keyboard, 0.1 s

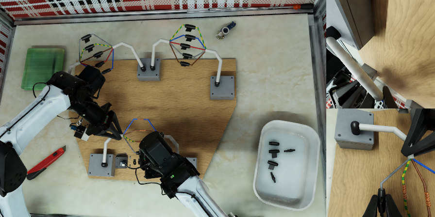R -186 862 100, -61 74 28, 8 -30 95, 10. L -264 857 158, 51 71 -48, 5 53 85, 10. Camera 942, -14 95 26, 99 14 0

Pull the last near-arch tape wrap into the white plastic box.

R> d2 r3 s1 q1 j2 x10 L> x10
